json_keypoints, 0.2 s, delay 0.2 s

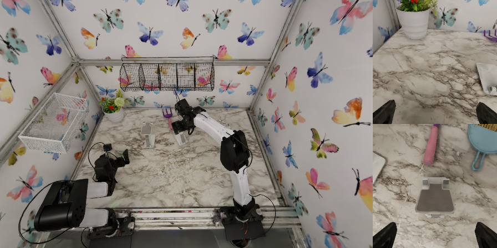R 450 -57 151, 43 19 -88, 38 -93 -2, 93. L 344 314 101, 95 2 -32, 3 -100 3, 93. Camera -127 -23 875, 64 -6 -77, -9 -100 0
{"right": {"points": [398.9, -79.5, 257.2, 428.8, -4.3, 152.1, 471.2, -109.2, 150.0]}, "left": {"points": [229.9, 311.8, 138.9, 345.6, 257.8, 102.7, 341.8, 370.8, 98.9]}}

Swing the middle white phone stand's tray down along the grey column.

{"right": {"points": [401.7, -71.3, 258.1, 427.9, 0.5, 149.6, 470.3, -104.5, 149.4]}}
